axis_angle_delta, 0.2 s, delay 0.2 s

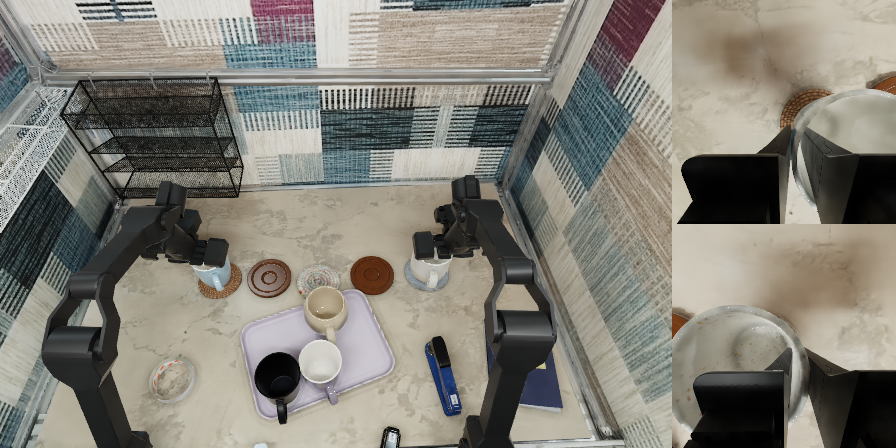R 444 -334 79, 30 0 -95, 2 -100 1, 6. L 450 268 90, 31 -4 -95, -16 -99 -2, 6. Camera -101 -60 883, 63 -1 -78, -4 -100 -2

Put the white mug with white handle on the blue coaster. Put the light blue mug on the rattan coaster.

right position: 0.2 0.0 -0.6; rotation: -0.03 -1.00 0.08 0.1; gripper: 3.4
left position: 0.2 -0.2 -0.6; rotation: 0.49 -0.34 0.80 0.2; gripper: 3.5
